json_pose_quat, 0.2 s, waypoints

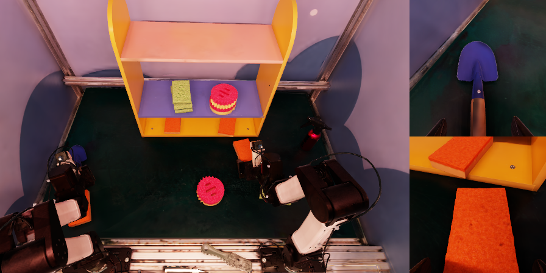R 357 -210 26, 81 22 -55, 25 -97 -1, 97. L 285 438 57, 75 38 -54, 45 -89 0, 60. Camera -104 -4 857, 57 -2 -82, 0 -100 3
{"right": {"position": [0.357, -0.210, 0.026], "rotation": [0.065, -0.873, -0.110, -0.471], "gripper": 0.097}, "left": {"position": [0.285, 0.438, 0.057], "rotation": [0.112, -0.854, -0.200, -0.468], "gripper": 0.060}}

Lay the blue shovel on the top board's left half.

{"right": {"rotation": [0.066, -0.872, -0.110, -0.472], "gripper": 0.098}, "left": {"position": [0.288, 0.439, 0.058], "rotation": [0.111, -0.850, -0.201, -0.474]}}
